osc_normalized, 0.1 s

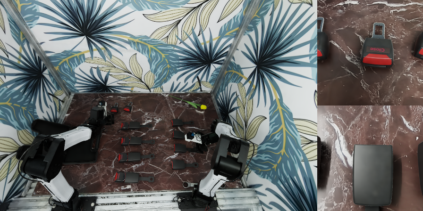R 266 -302 72, 5 65 -76, 100 -8 0, 66. L 474 207 90, 79 -3 -62, -3 -100 2, 71. Camera -74 -72 894, 61 -6 -79, -4 -100 4

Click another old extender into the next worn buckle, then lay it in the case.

[0.000, 0.000, 0.000, 0.000, 0.000, 0.000, -0.43, 0.031, -0.051, -0.011, 0.004, -0.015, -0.037, -0.55]
